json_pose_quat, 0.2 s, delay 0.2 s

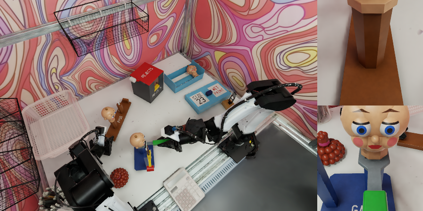R 187 49 110, 49 80 -34, 85 -52 0, 20. L 394 228 31, 57 -68 -46, -76 -65 1, 36. Camera -49 218 805, 48 -33 -81, -59 -81 -1
{"right": {"position": [0.187, 0.049, 0.110], "rotation": [0.278, -0.715, -0.401, -0.500], "gripper": 0.020}, "left": {"position": [0.394, 0.228, 0.031], "rotation": [0.221, 0.778, -0.354, 0.470], "gripper": 0.036}}

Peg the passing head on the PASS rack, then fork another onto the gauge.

{"right": {"position": [0.186, 0.048, 0.101], "rotation": [0.273, -0.721, -0.405, -0.492], "gripper": 0.056}, "left": {"position": [0.393, 0.228, 0.031], "rotation": [0.222, 0.777, -0.355, 0.470], "gripper": 0.000}}
